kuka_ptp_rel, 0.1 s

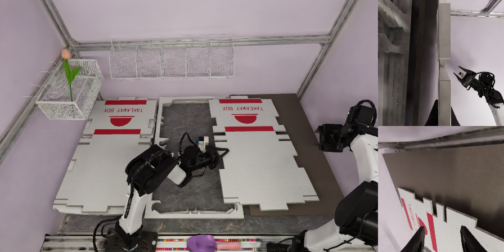R joints -21 94 84 -49 -16 70, 399 -414 187, 54 7 -84, -84 -1 -55, 46. L joints -37 121 46 71 25 -91, 361 -52 103, 48 -88 -7, 9 -3 100, 7. Camera -93 46 876, 60 8 -79, 9 -100 -3

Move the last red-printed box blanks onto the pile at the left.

R: PTP_REL {A1 0.04, A2 -0.01, A3 0.04, A4 -0.04, A5 0.00, A6 -0.05}
R: GRIP(45.0)
L: PTP_REL {A1 -0.02, A2 -0.09, A3 0.02, A4 0.14, A5 -0.01, A6 0.04}
L: GRIP(0.0)
